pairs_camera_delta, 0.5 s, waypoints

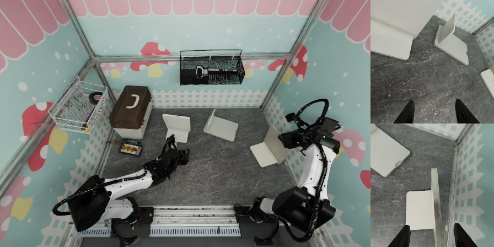R 493 62 751, 2 -7 100, 96 -29 -4, 50. L -7 154 835, 44 -29 85, 84 -19 -51, 49. Camera 883, 0 -63 -78

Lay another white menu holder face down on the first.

R: position x=+13 y=+7 z=-3 rotation rx=-2.3 ry=-2.5 rz=-0.7 grip=-1 | L: position x=-7 y=+2 z=-11 rotation rx=+3.2 ry=+0.6 rz=+3.2 grip=+1
